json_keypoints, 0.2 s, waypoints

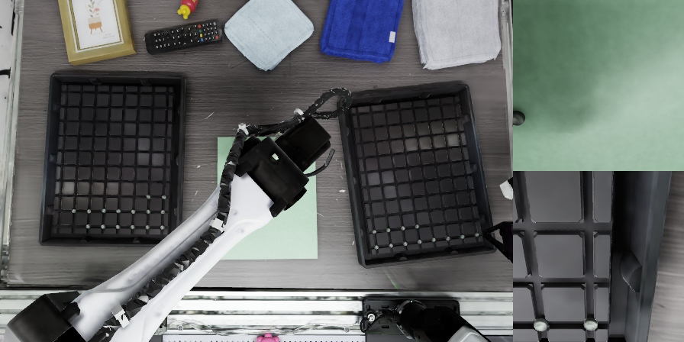R 178 -454 67, -1 0 -100, 12 -99 0, 29. L 272 10 52, -3 2 -100, -47 -88 0, 7. Camera 259 27 609, 7 -1 -100, 1 -100 1
{"right": {"points": [178.7, -453.4, 187.0, 174.8, -429.4, 66.9, 180.9, -478.1, 67.0]}, "left": {"points": [275.2, 7.8, 171.8, 265.6, -2.1, 51.9, 278.3, 21.8, 51.9]}}

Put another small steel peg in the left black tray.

{"right": {"points": [180.5, -450.4, 195.0, 176.0, -425.3, 75.1, 181.7, -474.9, 74.9]}, "left": {"points": [262.6, 93.9, 202.1, 256.7, 85.6, 82.1, 264.2, 104.1, 82.1]}}
